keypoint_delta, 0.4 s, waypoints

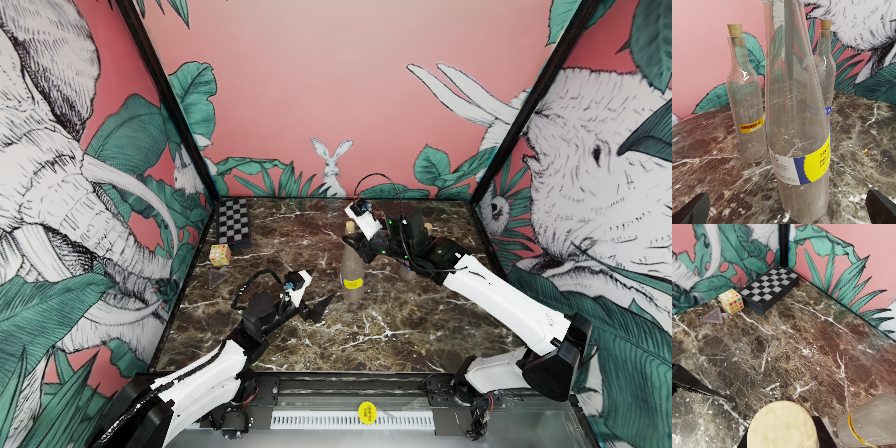R 44 562 431, -70 47 54, 62 1 78, 27. L -35 695 358, 77 5 64, 64 0 -77, 94. Camera 881, 1 77 64, 100 -2 0

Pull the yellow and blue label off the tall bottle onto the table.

R510477495512481531479481488 L570518491481472551449472517
